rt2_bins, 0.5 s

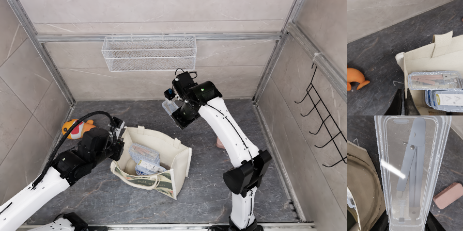R 357 -94 281, 35 19 -92, 65 -75 9, 46. L 294 153 235, 76 -24 -61, -39 -91 -13, 3. Camera -130 -61 886, 65 0 -76, 0 -100 -1

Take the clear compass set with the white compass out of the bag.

0 141 122 84 113 149 124 149 128 128 128 128 128 128 255
